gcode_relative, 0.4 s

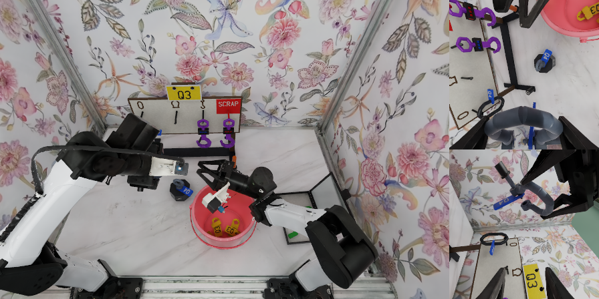R 279 10 299, 29 94 19, -6 -18 98, 43. L 255 130 346, 53 -17 -83, -83 10 -55, 75. Camera -130 -55 880, 64 0 -77, 0 -100 1

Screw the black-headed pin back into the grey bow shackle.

T1 G91 G1 X-32.8 Y28.9 Z23.8 A0.1 B-12.1 C-10.0 S42.8
T2 G91 G1 X11.5 Y3.5 Z18.3 A-11.6 B-0.9 C10.0 S33.1
